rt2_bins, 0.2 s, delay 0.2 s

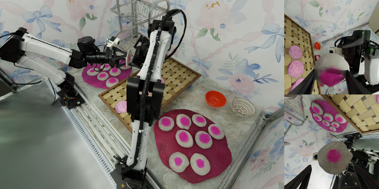R 307 50 289, -21 78 -59, -79 -49 -37, 93. L 291 87 262, 70 -71 4, -32 -27 91, 64. Camera -20 -375 672, 41 46 -79, 74 -67 0

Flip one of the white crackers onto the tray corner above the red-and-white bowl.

0 127 132 124 127 129 130 0 128 128 128 128 128 128 106
